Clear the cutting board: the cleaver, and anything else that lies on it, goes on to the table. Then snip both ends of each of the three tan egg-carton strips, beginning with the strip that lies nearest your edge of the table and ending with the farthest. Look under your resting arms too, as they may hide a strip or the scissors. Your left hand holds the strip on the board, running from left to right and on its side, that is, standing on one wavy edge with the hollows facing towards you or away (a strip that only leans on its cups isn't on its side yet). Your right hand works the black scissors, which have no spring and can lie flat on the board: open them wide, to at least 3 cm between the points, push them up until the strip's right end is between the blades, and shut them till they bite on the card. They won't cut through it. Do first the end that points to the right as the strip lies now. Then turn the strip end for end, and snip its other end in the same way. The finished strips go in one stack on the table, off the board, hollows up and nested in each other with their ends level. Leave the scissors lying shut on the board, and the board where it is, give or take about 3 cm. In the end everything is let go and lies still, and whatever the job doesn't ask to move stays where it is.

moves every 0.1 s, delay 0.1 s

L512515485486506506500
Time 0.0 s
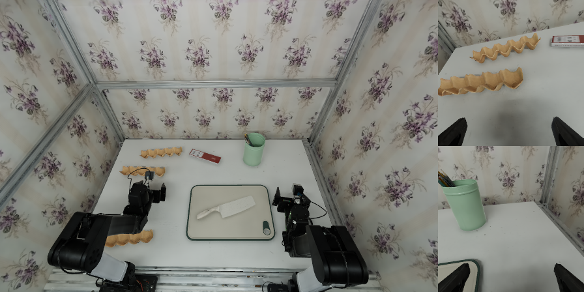C548 R571700365514516598599504485090 L421706378496542591597522494091

L524530471472511512500
L543524461464519517490
L555512458462524519490
L560503457462527519488
L559503454461527519494
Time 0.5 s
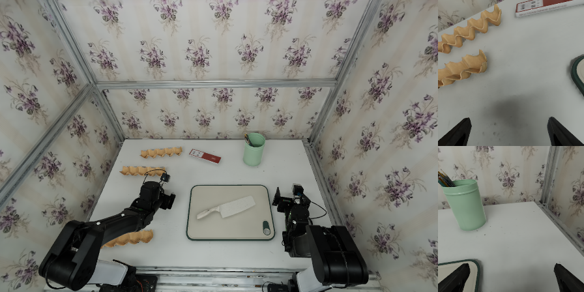C548 R571700365514516598599504485090 L441708370509568573588529462079

L556506451459527520491
L555508449458527521494
L553508446457528521490
L550504444458528522493
L550500448460528521490
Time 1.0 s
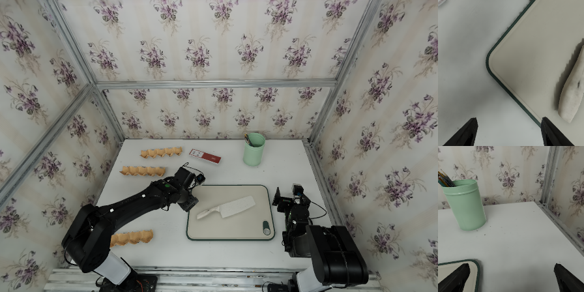C548 R571700365514516598599504485090 L470706358511594533560520422064

L552497452462527520494
L546501465470522515494
L538506476479517511500
L515515483486509508500
L501520490492503506500
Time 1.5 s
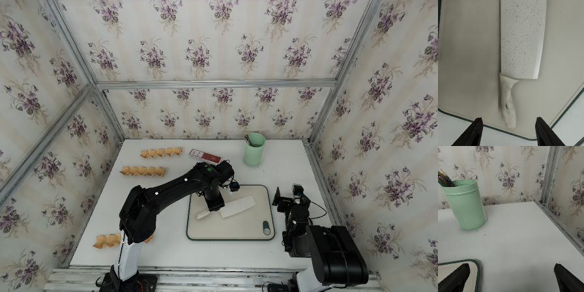C548 R571700365514516598599504485090 L495708351504600504533502406056

L492515493495500505500
L493509494497500503500
L494506495497500503500
L494505495497500503500
L495504496497500502500
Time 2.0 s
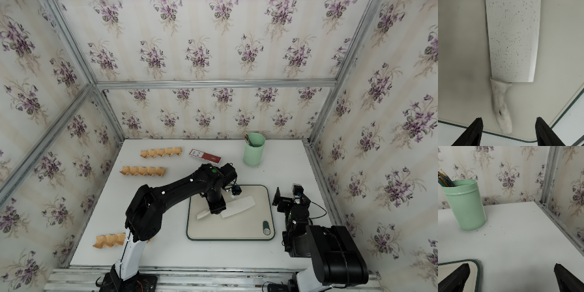C548 R571700365514516598599504485090 L494710350501600501533501405056

L495504496497500502500
L495504496497500502500
L496504497498500502500
L496503497
L497502498
L498500499
L499500500
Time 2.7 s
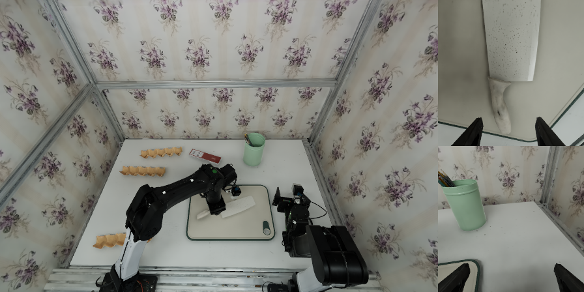C548 R571700365514516598599504485090 L493711349499600499532500405056

hold
hold
hold
R498528503483498500500 L501506511502502498500
R496555506466497501500 L501513521503503497500
R495563510454496501500 L500524521503502497500
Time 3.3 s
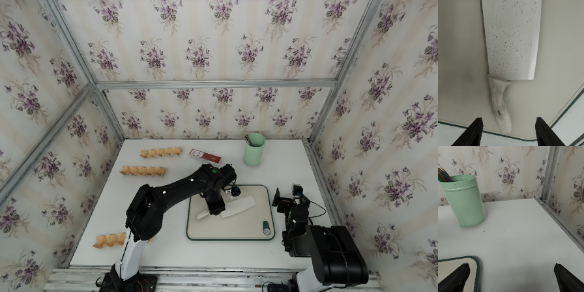C548 R571706366513527595599503485090 L493712351499600499532499405056

R495559509448495502500 L501531517503501497500
R495548497446495503500 L501530505501500499500
R494542482443495503500 L501526500500501500500
R494532463442495504500 L503515500
R495521451441495505500 L504507502
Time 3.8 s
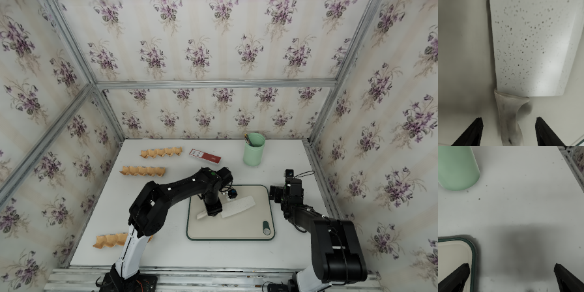C548 R569715374507572569600499490090 L490724353498600497532498405056

R495504437442496506500 L505501503
R494491429442496506500 L505500502
R493477424446497506500 L504500502
R492466423449497506500 L504500501
R495468442464498504500 L503500501
